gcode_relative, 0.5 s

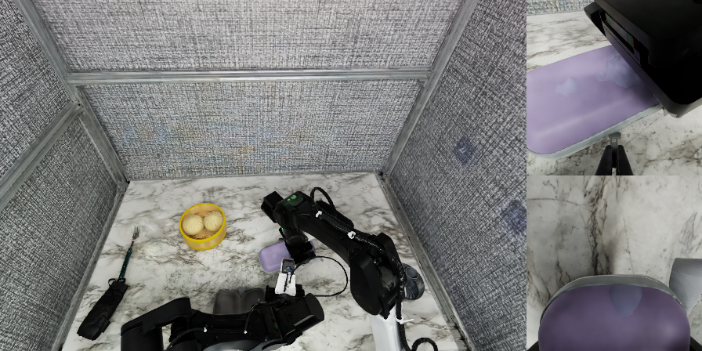R 340 -118 93, 5 -21 -98, -96 -29 1, 83. L 256 -65 92, 89 -14 -44, -16 -99 -2, 4. Camera -64 19 864, 69 -4 -72, -5 -100 1

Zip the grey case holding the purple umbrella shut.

T1 G91 G1 X27.1 Y5.1 Z-0.3 A0.2 B0.0 C13.5 S41.5
T2 G91 G1 X0.3 Y26.4 Z0.4 A0.0 B-0.2 C-10.1 S0.0
